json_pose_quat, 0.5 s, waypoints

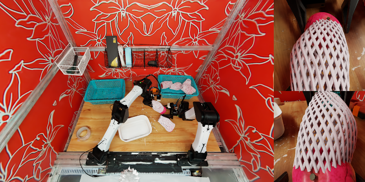R 360 -157 29, 25 95 -20, 97 -26 -2, 84. L 402 -64 84, -12 -53 -84, -95 30 -5, 56. Camera -126 57 875, 64 1 -77, 1 -100 -1
{"right": {"position": [0.360, -0.157, 0.029], "rotation": [0.392, -0.619, -0.467, -0.495], "gripper": 0.084}, "left": {"position": [0.402, -0.064, 0.084], "rotation": [0.212, 0.560, -0.779, 0.185], "gripper": 0.056}}

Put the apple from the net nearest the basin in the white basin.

{"right": {"position": [0.363, -0.156, 0.029], "rotation": [0.384, -0.624, -0.466, -0.497], "gripper": 0.065}, "left": {"gripper": 0.051}}
